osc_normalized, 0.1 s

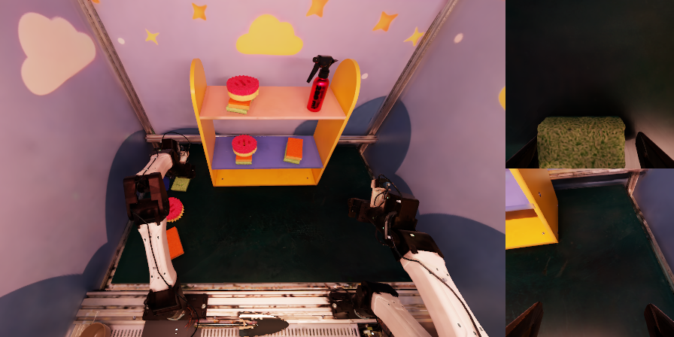R 288 -347 176, 78 -12 -62, -15 -99 0, 97. L 540 387 18, 37 -4 -93, -11 -99 0, 86. Camera -54 62 799, 63 -1 -78, -1 -100 1

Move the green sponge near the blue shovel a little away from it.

[0.000, 0.000, 0.000, 0.000, 0.000, 0.000, -0.98, 0.000, 0.000, 0.000, 0.000, 0.000, 0.000, 0.06]
